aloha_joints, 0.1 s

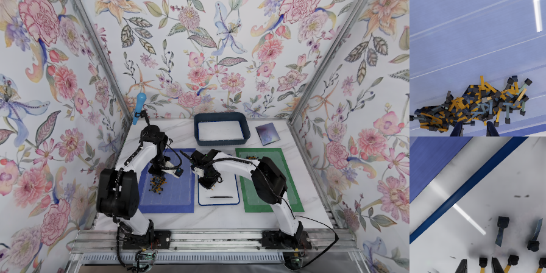R joints 54 125 97 -62 -2 4, 243 34 27, -3 2 -100, 75 -65 -4, 20. L joints -9 94 68 -65 0 101, 278 266 91, 0 0 -100, -94 33 0, 21. Camera -138 65 873, 64 -1 -76, 0 -100 1
[-0.154, 1.633, 1.189, -1.136, 0.008, 1.767, 0.22, 0.935, 2.184, 1.693, -1.078, -0.040, 0.070, 0.21]

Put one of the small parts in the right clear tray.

[-0.154, 1.633, 1.189, -1.136, 0.008, 1.767, 0.22, 0.944, 2.192, 1.682, -1.081, -0.003, 0.080, 0.22]
